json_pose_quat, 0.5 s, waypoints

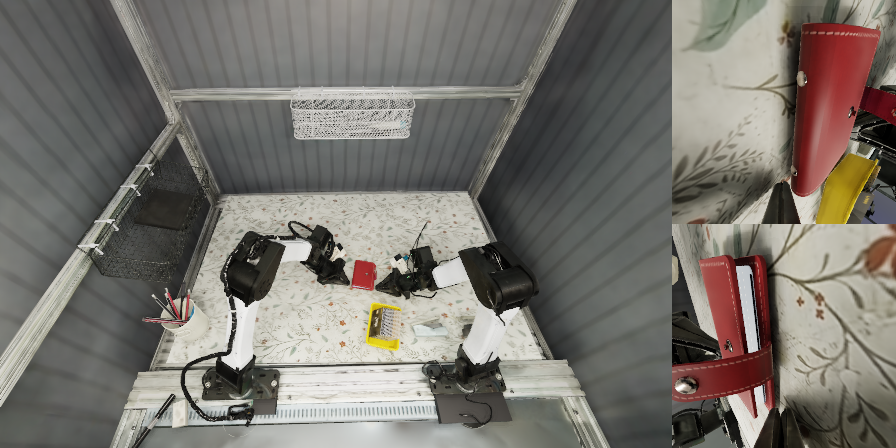R 284 -108 12, 15 79 -59, -16 -57 -80, 0. L 306 5 16, -18 -69 -70, -12 -69 71, 0. Camera -148 42 876, 64 -1 -77, -2 -100 -1
{"right": {"position": [0.284, -0.108, 0.012], "rotation": [0.449, -0.887, 0.104, -0.032], "gripper": 0.000}, "left": {"position": [0.306, 0.005, 0.016], "rotation": [0.381, 0.918, -0.090, -0.059], "gripper": 0.000}}

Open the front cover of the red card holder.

{"right": {"position": [0.285, -0.106, 0.014], "rotation": [0.453, -0.885, 0.098, -0.037]}, "left": {"position": [0.309, 0.004, 0.017], "rotation": [0.376, 0.921, -0.091, -0.053]}}
